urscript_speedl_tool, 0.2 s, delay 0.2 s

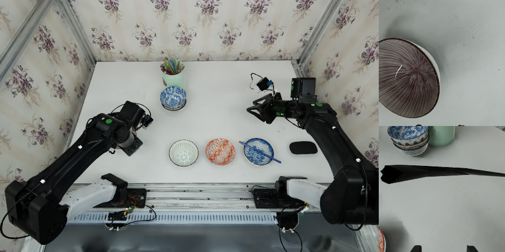R 230 630 471, -62 58 52, 65 1 76, 37. L -234 703 358, -14 94 32, 72 32 -62, 27. Camera 818, -1 85 52, 100 1 0

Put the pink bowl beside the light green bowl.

speedl(in_tool([0.000, 0.000, 0.000, 0.00, 0.00, 0.00]), a=5) # right
rq_move(150) # right
speedl(in_tool([0.010, -0.005, 0.101, 0.03, 0.07, 0.00]), a=5) # left
rq_move(175) # left
